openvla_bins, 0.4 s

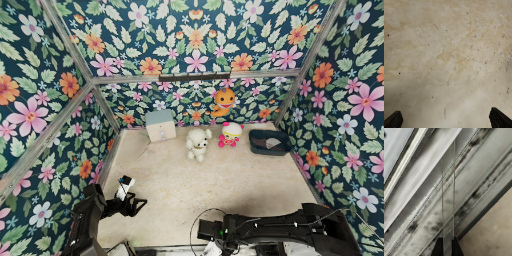R 105 490 643, -7 75 66, -62 -55 56, 9. L -246 325 711, 60 10 79, 79 6 -61, 91. Camera 824, -3 -69 -73

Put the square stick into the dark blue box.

136 118 133 127 129 128 0 128 128 128 128 128 128 254
